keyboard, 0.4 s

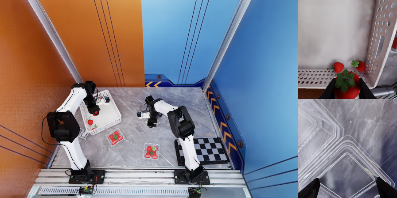R 10 874 510, -15 99 5, 9 -4 100, 92. L -378 742 509, -1 100 0, 51 1 -86, 36. Camera 892, -1 76 65, 100 1 0

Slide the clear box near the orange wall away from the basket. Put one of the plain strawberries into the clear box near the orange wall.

R> d1 r20 s2 L> x4
